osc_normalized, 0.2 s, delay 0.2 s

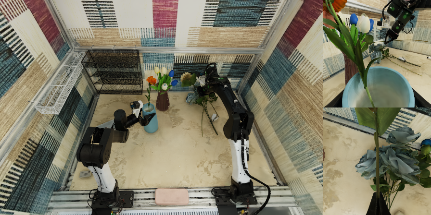R 583 -205 161, 52 15 -84, 32 -95 2, 3. L 422 126 189, 57 -82 0, -82 -57 2, 77. Camera -115 65 884, 62 -1 -78, -2 -100 0

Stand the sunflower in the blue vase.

[-0.004, 0.001, 0.048, 0.016, -0.045, 0.001, 1.00, 0.000, 0.000, 0.000, 0.000, 0.000, 0.000, 0.24]
